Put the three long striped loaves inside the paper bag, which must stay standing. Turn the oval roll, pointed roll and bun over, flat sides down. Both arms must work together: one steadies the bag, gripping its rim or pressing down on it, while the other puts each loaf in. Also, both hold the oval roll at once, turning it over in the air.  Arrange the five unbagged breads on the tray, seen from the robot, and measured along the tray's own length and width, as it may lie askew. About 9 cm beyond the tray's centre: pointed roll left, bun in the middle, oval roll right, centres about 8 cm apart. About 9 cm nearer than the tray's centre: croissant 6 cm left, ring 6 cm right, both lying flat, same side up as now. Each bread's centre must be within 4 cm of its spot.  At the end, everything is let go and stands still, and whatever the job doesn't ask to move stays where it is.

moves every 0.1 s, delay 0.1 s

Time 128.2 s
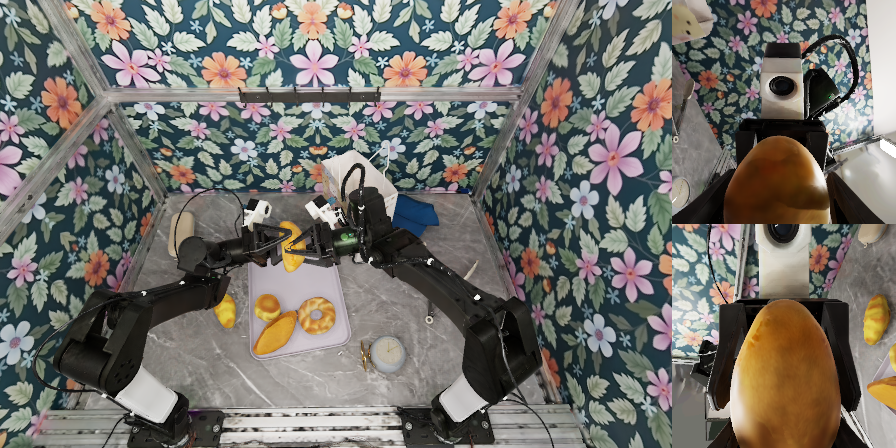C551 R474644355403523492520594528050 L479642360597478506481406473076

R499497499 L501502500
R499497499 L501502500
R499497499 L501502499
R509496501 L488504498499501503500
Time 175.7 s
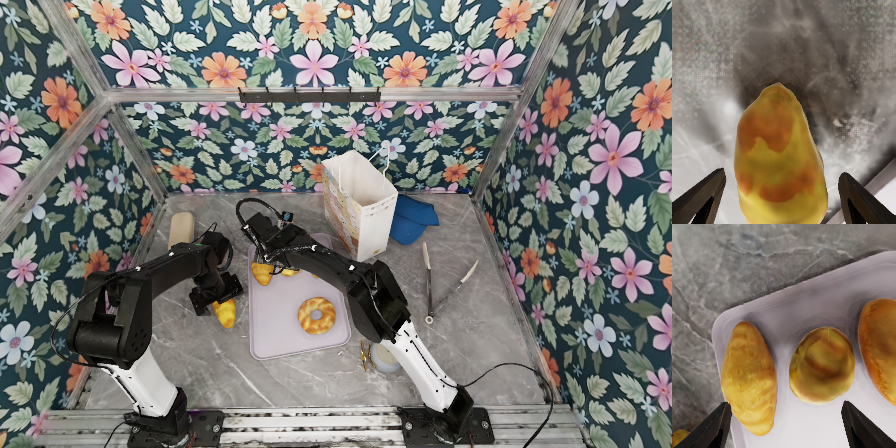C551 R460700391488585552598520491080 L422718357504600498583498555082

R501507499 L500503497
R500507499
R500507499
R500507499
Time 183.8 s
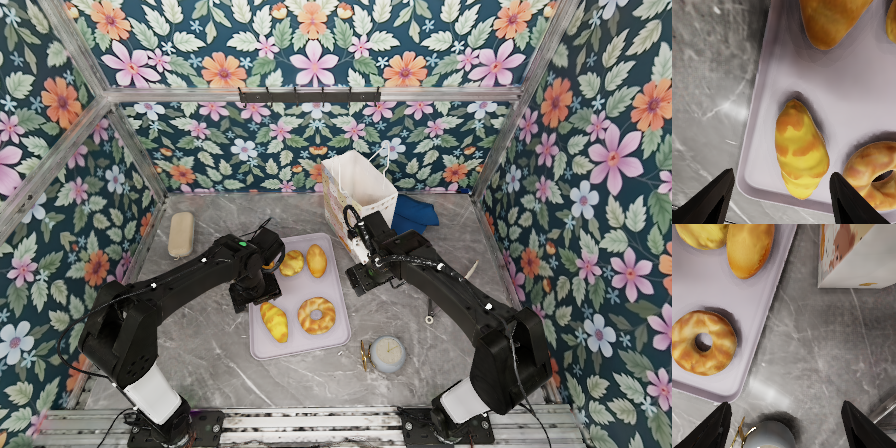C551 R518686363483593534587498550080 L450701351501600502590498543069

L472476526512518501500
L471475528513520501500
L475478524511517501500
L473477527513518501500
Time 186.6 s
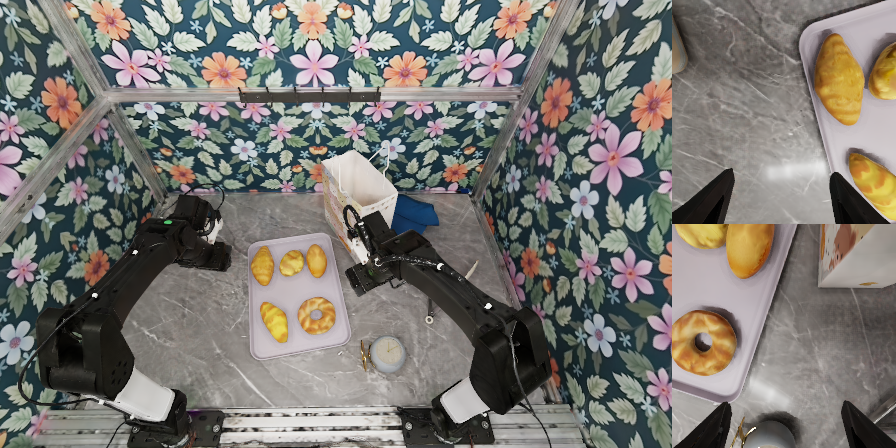C551 R518686363483593533587498550080 L423685373505595529599498490069

L500502499
L500502499
L500502499
L500502499
L500502499
L500502499
L500502499
L500502499
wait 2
L500502500
hold
L499502500
L499502499
L499502499
hold
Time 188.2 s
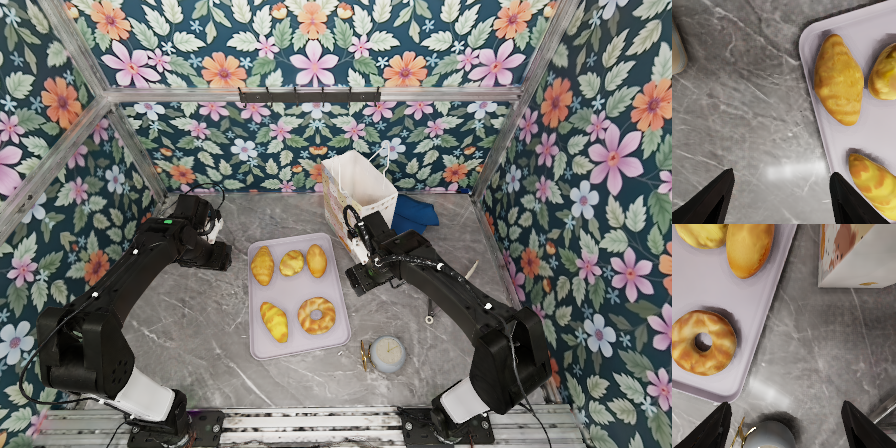C551 R518686363483593533587498550080 L423685373505596529599498490070

hold
hold
hold
hold
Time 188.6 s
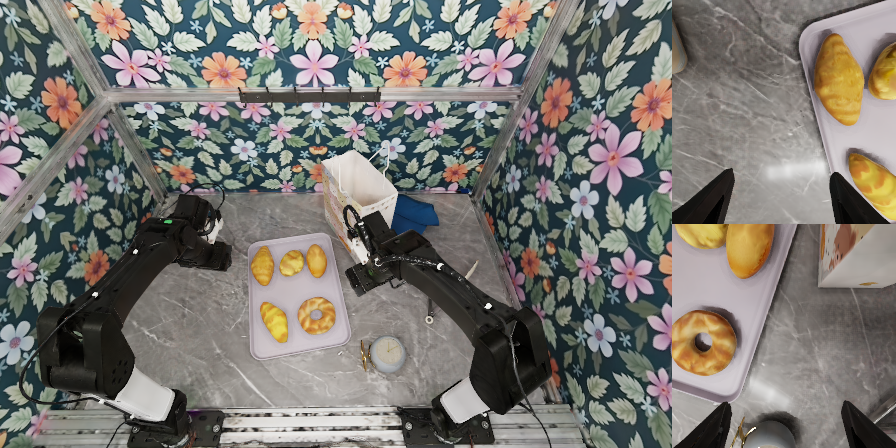C551 R518686363483593533587498550080 L423685373505596529599498490070

done
